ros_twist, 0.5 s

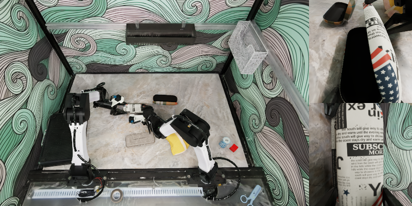R 386 27 54, 84 38 -39, 42 -1 91, 60. L 421 145 12, -2 -91 -41, -100 3 0, 57. Camera -162 -30 933, 56 -1 -83, -2 -100 1

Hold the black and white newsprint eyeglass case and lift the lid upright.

right_twist: {linear: {x: -0.001, y: -0.001, z: -0.003}, angular: {x: 0.00, y: 0.00, z: 0.00}}
right_gripper: {position: 0.056}
left_twist: {linear: {x: 0.001, y: 0.002, z: 0.000}, angular: {x: -0.01, y: -0.01, z: 0.01}}
left_gripper: {position: 0.053}
